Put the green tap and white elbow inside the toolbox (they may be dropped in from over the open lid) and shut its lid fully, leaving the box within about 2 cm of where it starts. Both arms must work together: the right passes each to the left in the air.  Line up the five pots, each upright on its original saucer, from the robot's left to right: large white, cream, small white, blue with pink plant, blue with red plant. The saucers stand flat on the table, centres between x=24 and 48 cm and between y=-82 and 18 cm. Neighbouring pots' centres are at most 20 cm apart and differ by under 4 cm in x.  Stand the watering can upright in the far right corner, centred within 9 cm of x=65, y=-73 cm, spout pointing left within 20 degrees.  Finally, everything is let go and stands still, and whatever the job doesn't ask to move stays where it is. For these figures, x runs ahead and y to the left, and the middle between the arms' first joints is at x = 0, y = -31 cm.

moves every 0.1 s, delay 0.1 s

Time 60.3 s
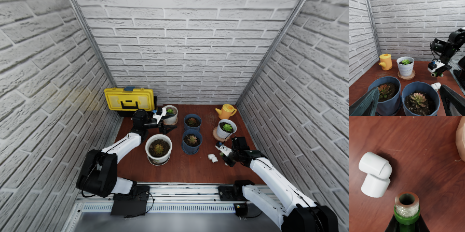C551 R584684315485594531575490566019 L503628344599500515515500401079

R430437540512489537490
R427434534515487540490
R426429531519486541490
R425423530522484542490
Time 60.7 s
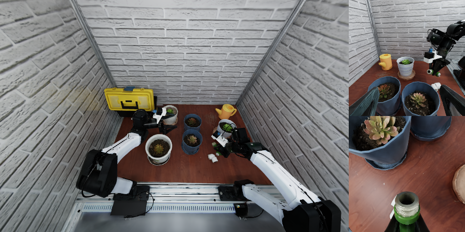C551 R565670324452579537569508572019 L503628344599500515515500401079

R425417531525481543490
R425412535526478542490
R426410537526475540490
R426408537526471537490
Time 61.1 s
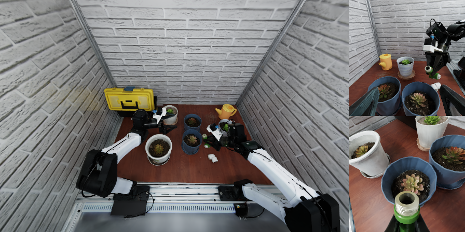C551 R544654332421549537551519584019 L503628344599500515515500401079

R428405534527468535490
R435408528527468532490
R442414521526469528490
R455428512523474523490
